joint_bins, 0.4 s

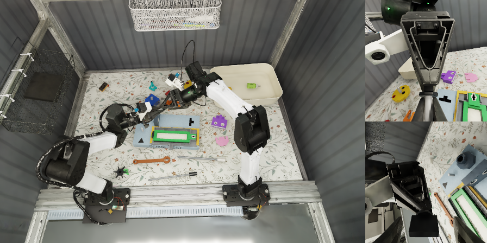R joints 27 110 97 -50 -57 11, 323 23 226, -16 86 -48, 43 -38 -82, 66. L joints -20 87 33 54 50 18, 315 54 215, 35 -94 -1, -89 -33 -31, 8. Camera -182 -48 959, 50 1 -86, -3 -100 -3

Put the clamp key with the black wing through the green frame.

128 127 126 130 128 130 0 128 128 128 128 128 128 0
